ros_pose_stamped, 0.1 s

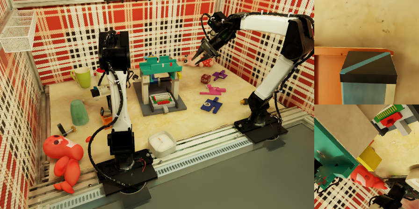R 250 -115 246, 16 74 -65, -70 -38 -60, 17. L 305 278 49, -4 39 -92, 100 8 -1, 30. Camera -517 394 640, 75 -32 -58, -39 -92 0
right_pose: {position: {x: 0.2498, y: -0.1150, z: 0.2456}, orientation: {x: -0.825, y: 0.381, z: 0.093, w: 0.406}}
right_gripper: {position: 0.0166}
left_pose: {position: {x: 0.3046, y: 0.2777, z: 0.0492}, orientation: {x: -0.663, y: -0.721, z: -0.133, w: 0.152}}
left_gripper: {position: 0.0300}

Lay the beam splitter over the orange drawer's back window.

right_pose: {position: {x: 0.2497, y: -0.1149, z: 0.2458}, orientation: {x: -0.826, y: 0.380, z: 0.092, w: 0.407}}
right_gripper: {position: 0.0159}
left_pose: {position: {x: 0.3036, y: 0.2750, z: 0.0580}, orientation: {x: -0.676, y: -0.723, z: -0.099, w: 0.106}}
left_gripper: {position: 0.0257}
